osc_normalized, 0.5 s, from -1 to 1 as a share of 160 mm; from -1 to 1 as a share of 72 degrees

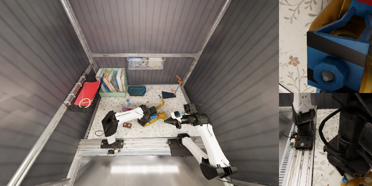R 94 -136 299, 1 96 -28, 100 -2 -2, 0. L 151 16 116, 0 1 -100, 74 -68 0, 15. Camera -125 54 897, 63 0 -77, -1 -100 -1

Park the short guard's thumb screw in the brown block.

[0.000, 0.000, 0.000, 0.000, 0.000, 0.000, 1.00, 0.000, 0.000, 0.155, -0.006, 0.000, -0.013, 1.00]
